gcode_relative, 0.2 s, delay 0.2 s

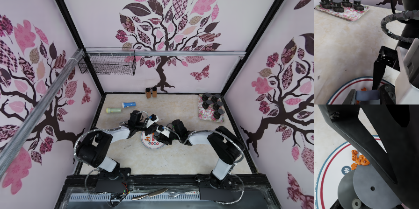R 245 37 61, 12 81 -58, 99 -17 -2, 55. L 284 59 126, 26 -87 -43, -95 -31 6, 29. Camera -145 37 903, 63 4 -78, 7 -100 1

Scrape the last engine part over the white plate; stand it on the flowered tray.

T1 G91 G1 X0.7 Y0.9 Z0.8 A0.3 B-0.1 C-0.1 S14.2
T2 G91 G1 X-4.4 Y3.7 Z-1.7 A2.8 B0.9 C1.0 S0.0
